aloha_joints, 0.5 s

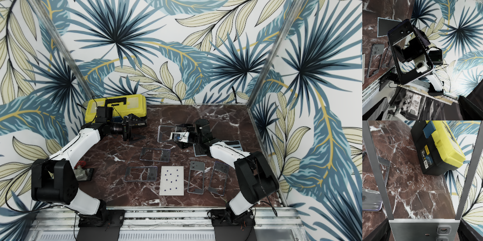R joints 24 92 50 13 -30 -60, 371 -44 159, 48 77 -41, 76 -13 64, 82. L joints -5 90 67 -26 78 -60, 329 114 258, 5 -99 -16, 32 -14 94, 93. Camera -110 -61 878, 62 -1 -78, -1 -100 0
[-0.079, 1.575, 1.173, -0.448, 1.360, -1.042, 1.00, 0.415, 1.600, 0.876, 0.232, -0.518, -1.054, 0.88]

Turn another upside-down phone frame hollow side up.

[-0.298, 1.604, 1.049, 0.119, 1.183, -1.479, 1.00, 0.376, 1.678, 0.773, 0.890, -0.731, -1.246, 0.77]
